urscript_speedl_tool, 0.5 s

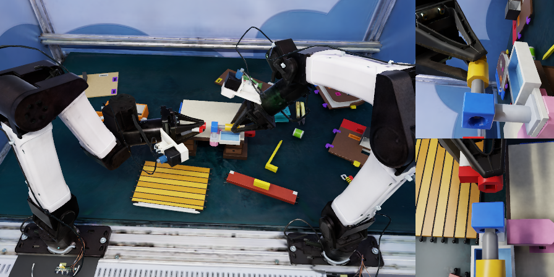R 72 539 538, -71 71 -3, 8 12 99, 18. L -22 547 543, 98 2 18, 0 99 -12, 17. Camera 686, 0 74 68, 100 0 0

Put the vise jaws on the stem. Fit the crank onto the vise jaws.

speedl(in_tool([0.000, 0.000, 0.000, 0.00, 0.00, 0.00]), a=5) # right
rq_move(255) # right
speedl(in_tool([0.008, -0.001, 0.020, -0.01, 0.02, 0.00]), a=5) # left
rq_move(255) # left
